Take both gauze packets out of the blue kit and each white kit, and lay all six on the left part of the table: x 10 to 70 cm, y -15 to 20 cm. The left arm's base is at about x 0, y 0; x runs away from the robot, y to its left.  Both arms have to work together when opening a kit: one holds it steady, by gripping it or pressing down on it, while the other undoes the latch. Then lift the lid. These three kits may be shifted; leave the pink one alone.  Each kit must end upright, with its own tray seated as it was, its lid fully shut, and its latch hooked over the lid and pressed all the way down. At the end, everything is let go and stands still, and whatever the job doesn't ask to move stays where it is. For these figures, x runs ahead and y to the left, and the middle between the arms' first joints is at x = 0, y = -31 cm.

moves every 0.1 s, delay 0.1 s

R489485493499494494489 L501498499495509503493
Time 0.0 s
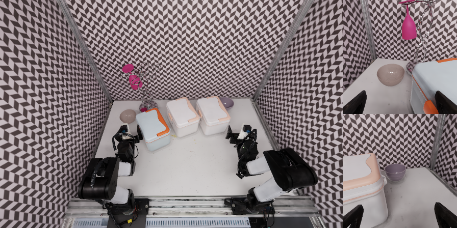C551 R592679370514506599599500486095 L434673372485501599599499515095

R477469486499488488489 L501495498489517506493
R467457480499483483483 L502491496486525508489
R459461478496480479488 L509492498483531509492
R453483482489479475484 L516503498478535510489
R448493486487478472490 L520512495475537510493
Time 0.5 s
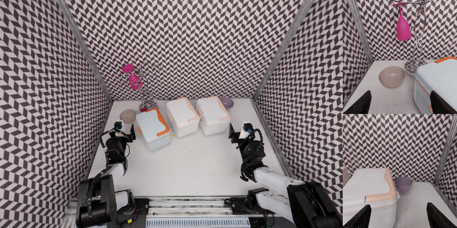C551 R583661364500497600599488499071 L430667371501509600600506498080

R441502488487476470486 L521513492475537509491
R437507488489475469491 L521511489476537509494
R433509489491474468487 L521511487477537509492
R432507489494473468491 L521514485477537508495
R431505490496473468487 L521519482477536507495
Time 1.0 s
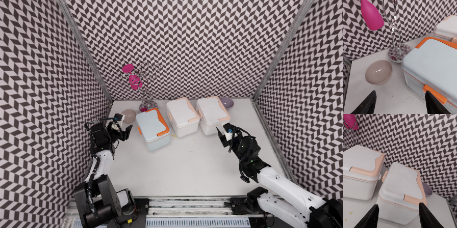C551 R559658359470513594584458533050 L432666372534537586590514459067

R431504490497473468492 L521520480477536507500
R431502489498472468488 L522521479478535506500
R432502489498472469492 L522521479479535506500
R433503488498472469487 L523521477479534506500
R433505486498472469491 L523520477479534505500
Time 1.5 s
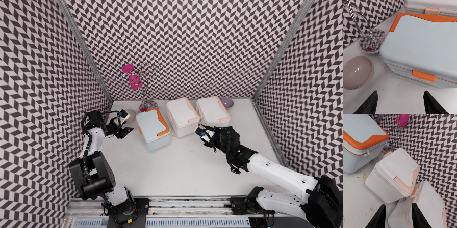C551 R531658357447533578546434559031 L434673371556562555566508425064

R434506485498471469487 L520514478485525503500
R435507484497471469492 L514508478490516501500
R436508483497471468488 L509503480493509500500
R437509482496471468492 L507499486495505499500
R461511483496479476495 L505498491497503499500
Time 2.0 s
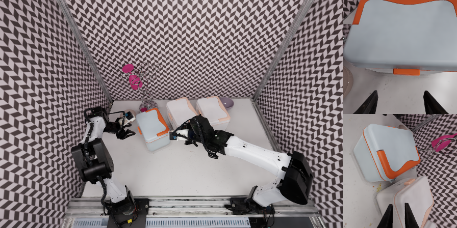C551 R501657354439555557497427568012 L438677367563570533546499411064

R486513486496487484500 L504497494498502499500
R505514488497493490500 L504497496
R505508492498496494500 L503497498
R502503495499497497500 L502498499
R501501496
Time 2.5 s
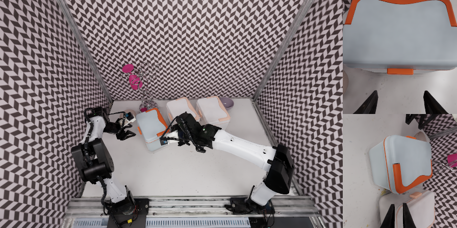C551 R494660351442566547476431568008 L439677365564571529544497410064

R500499497
R499498498
R498497500
R498496500
R498496501
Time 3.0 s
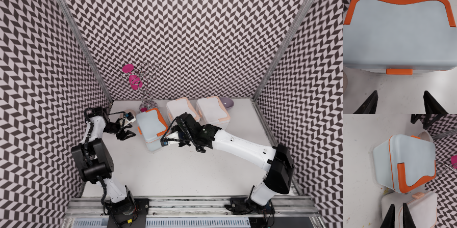C551 R494661350442568545473432569008 L439677365564571529544497410064

R499496501
R499498500
hold
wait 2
L503508504497501505500
L506515506495502510500
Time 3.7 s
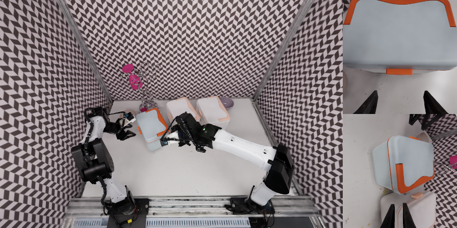C551 R494660351442568545474432568008 L439677365564571529544497410064

L506516506495501511500
L503520506494500511500
L499521505493498511500
L499522505493498510500
L499519505494498509500
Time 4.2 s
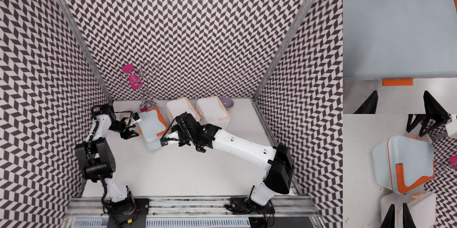C551 R494660351442568545474432568008 L443680366557578524541499409064

L500515505495498507500
L500513505496498505500
L501512506497498504500
L503512507497498503500
L502510506498498502500
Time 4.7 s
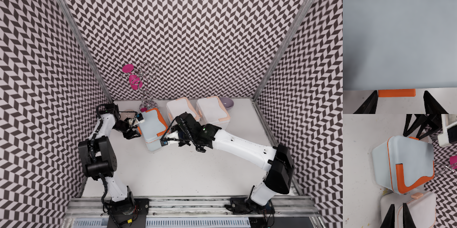C551 R494660351442568545474432568008 L445683367553582521540498409064

L500509504498498502500
L498508503498498501500
L498508502498498501500
L498508502
L498508501
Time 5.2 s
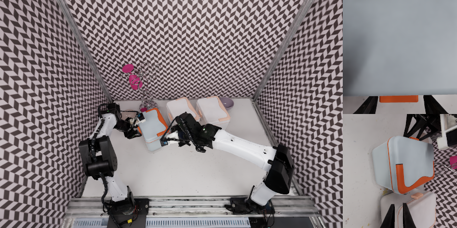C551 R494660350442568545474432568008 L446684368552583522541498409064

L499507500
L499506499
L499504499
L500503498
L500502498
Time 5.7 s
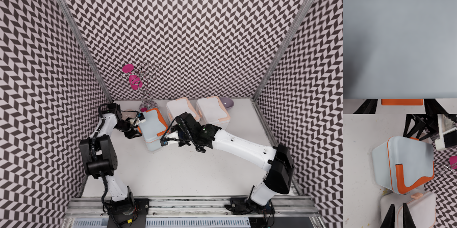C551 R494660351442567545474432568008 L445685369551583521542497409064

L500501498
L500501498
L500501498
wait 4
L500500500500500500460
L500500500500500500460
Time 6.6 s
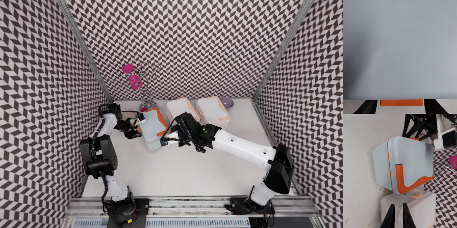C551 R494660351442567545474432568008 L445686369551584521542497409054

L500500500500500500460
L500500500500500500460
L500500500500500500460
L500500500500500500460
R496502501 L503496496500498500490
R492503502499499499500 L505492492500495500490
R489504503 L506493481500489500490
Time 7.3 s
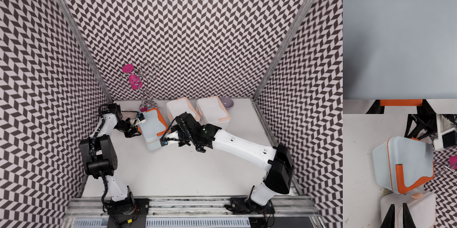C551 R494660350441567545474432568008 L446686369551584521543497410042

R486505505499498499500 L505493472500484501490
R486507504499498498500 L505493466500481501490
R485507504499497498500 L505493467500480501490
R485507503498497498500 L505494469500479500490
R485507503498497498500 L505493471501478499490
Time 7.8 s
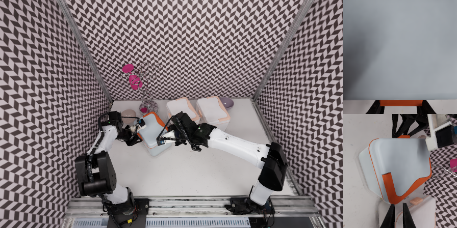C551 R489661352441568544473432568008 L448686356545584529559497419042

R486508502498496497500 L507493472501478499490
R486509500498496497500 L508494472501477499490
R486510500498495497500 L506496476502480498490
R486510499497495497500 L503498481503482497490
R486511500497495496500 L499499490504487496490
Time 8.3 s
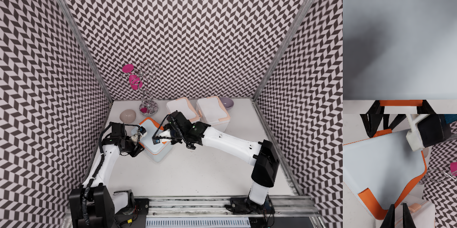C551 R484662354441568543472432568008 L452686343537584539575497434042

R486512499497495496500 L497501496504491496490
R489515497498495496500 L497501500503495498490
R493519496498495497500 L497500500502497499490
R498524495498496497500 L497500500501497499490
R501527495498496497500 L497500500501497500490
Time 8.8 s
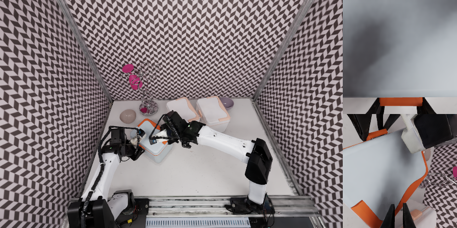C551 R481664354441569541470433568008 L453686341537581545579497439042

R503529494498497497500 L497501500
R501520495499497498500 L497501500
R500513497500497500500 L497500500
R499509497500497501500 L497500500
R500510496500497500500 L497500500
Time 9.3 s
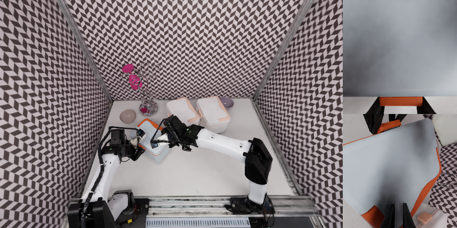C551 R482671353442571540468435569008 L453686341537581546580497440042

R503513494499497499500 L497500500
R506515493499497498500 L497500500
R507518492498497497500 L498500500
R507518492497497496500 L498500500
R507518492497497495500
